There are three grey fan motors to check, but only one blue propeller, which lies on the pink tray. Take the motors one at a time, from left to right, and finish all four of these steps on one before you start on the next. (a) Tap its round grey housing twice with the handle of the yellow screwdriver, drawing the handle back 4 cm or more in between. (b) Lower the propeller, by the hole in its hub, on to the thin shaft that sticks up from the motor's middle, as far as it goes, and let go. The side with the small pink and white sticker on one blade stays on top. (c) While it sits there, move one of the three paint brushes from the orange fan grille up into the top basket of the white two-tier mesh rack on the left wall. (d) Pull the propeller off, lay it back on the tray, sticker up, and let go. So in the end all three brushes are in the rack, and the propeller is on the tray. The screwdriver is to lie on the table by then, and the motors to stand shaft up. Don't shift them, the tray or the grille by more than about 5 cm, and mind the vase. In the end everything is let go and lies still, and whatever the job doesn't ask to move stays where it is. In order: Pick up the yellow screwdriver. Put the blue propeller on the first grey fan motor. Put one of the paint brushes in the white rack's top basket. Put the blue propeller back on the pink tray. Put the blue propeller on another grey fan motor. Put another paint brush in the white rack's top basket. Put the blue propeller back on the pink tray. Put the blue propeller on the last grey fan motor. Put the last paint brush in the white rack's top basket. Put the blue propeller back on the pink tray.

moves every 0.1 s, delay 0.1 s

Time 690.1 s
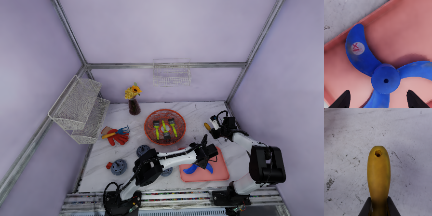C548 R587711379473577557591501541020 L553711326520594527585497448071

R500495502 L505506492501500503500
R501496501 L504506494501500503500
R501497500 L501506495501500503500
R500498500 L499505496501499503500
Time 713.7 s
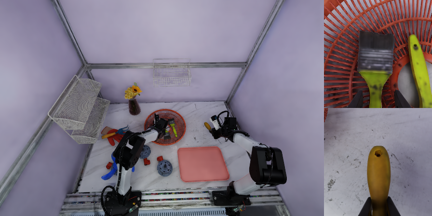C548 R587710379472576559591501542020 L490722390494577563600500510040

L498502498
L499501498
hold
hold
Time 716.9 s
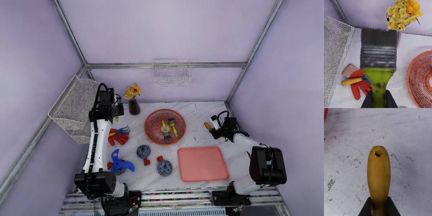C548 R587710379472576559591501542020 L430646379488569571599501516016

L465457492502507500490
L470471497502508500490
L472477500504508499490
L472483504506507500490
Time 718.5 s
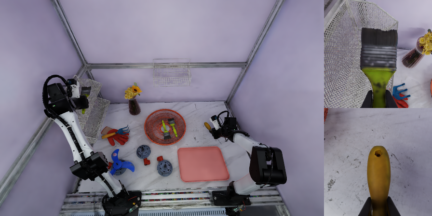C548 R587710379472576559591501542020 L391632382491559580599498513016

L494479508510503503490
L495479509509503504490
L497480508509503504490
L499480507508503504490
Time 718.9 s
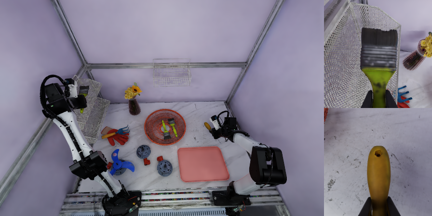C548 R587710379472576559591501542020 L389631383491557582599497513016

L501481505508503503490
L501482505507503503490
L501482504507503503490
L501482504507503503490
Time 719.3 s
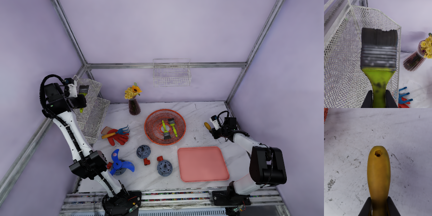C548 R587710379472576559591501542020 L389631383491556582599498512016

L501484504506502503490
L501488503505502502490
L500493502503501501490
L501497501
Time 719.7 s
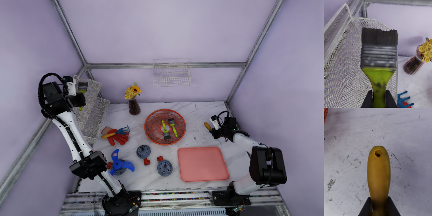C548 R587710379472576559591501542020 L389627385492551585600499510016

hold
hold
hold
L494505501498499500490
L488510503497499500490
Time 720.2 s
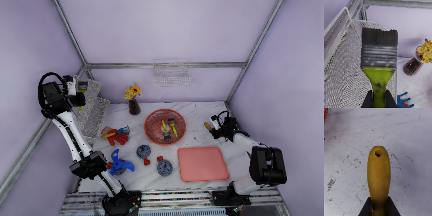C548 R587710379472576559591501542020 L389626385492551586600500509016

L484521506494499500490
L483534508490499498490
L489542510488499497490
L494542509488499498490
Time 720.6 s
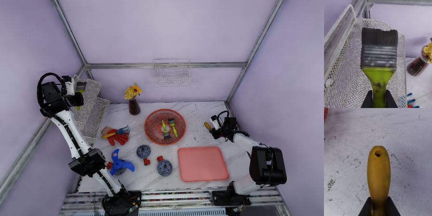C548 R587710379472576559591501542020 L384632388492554584600500510016

L498532504490498499490
L500530503490498499490
L501529505491498499490
L502531506490499498490
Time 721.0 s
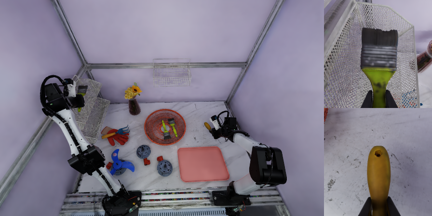C548 R587710379472576559591501542020 L382636389491558581599500511016

L501532506490499498490
L500528504491498499490
L501524502492498499490
L503522501493499499490
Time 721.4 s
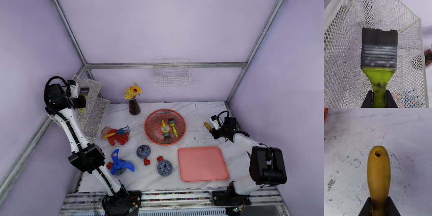C548 R587710379472576559591501542020 L382641390491561579599500511016

L503523502493499499490
L503524503493499499490
L503520503493499500490
L502516503495499500490
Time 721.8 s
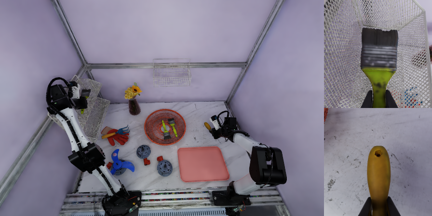C548 R587710379472576559591501542020 L383644391491564577599499512016

L501515502495499500490
L501514501495499500490
L501514501495499499490
L501513501496499499490
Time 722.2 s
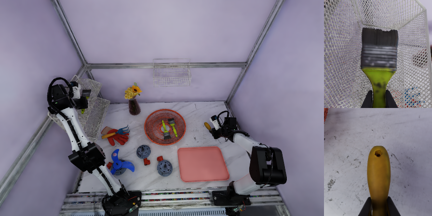C548 R587710379472576559591501542020 L383645391491564576599500512016

L502512501496499499490
L502509499497499499490
L501505499
L500504498
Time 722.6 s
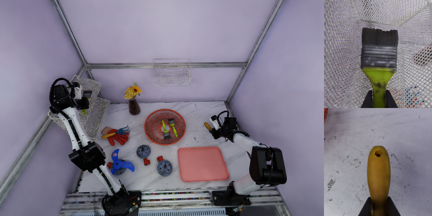C548 R587710379472576559591501542020 L383648392491566574599500512016

hold
hold
hold
L500498499
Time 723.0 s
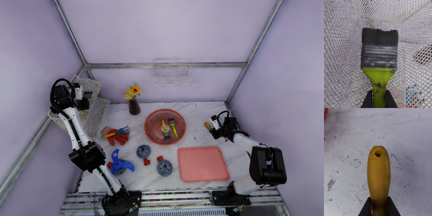C548 R587710379472576559591501542020 L383649391491567574599500512016

L500498499
L500498499500500500519
L500498499500500500519
L500498499500500500516
L500497500
L500497500
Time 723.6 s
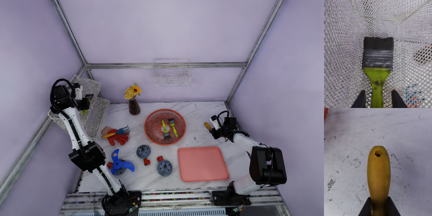C548 R587710379472576559591501542020 L383649391491568573599500512033

L500497500
L499493499502500500500
L499488496504500500500
L500473491508500501500
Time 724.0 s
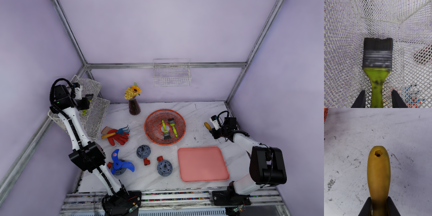C548 R587710379472576559591501542020 L383648391491567574599500512033

L501459487511501501500
L504444481515501502500
L508432477518501503500
L524440474514502502500
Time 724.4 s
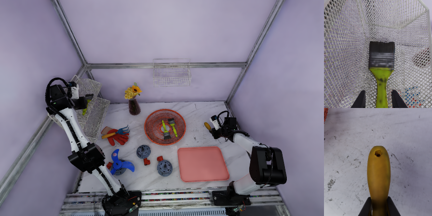C548 R587710379472576559591501542020 L382640388490562578599499514033

L536452474509502501500
L544470475503502500500
L548488477498502499500
L548501478494501498500
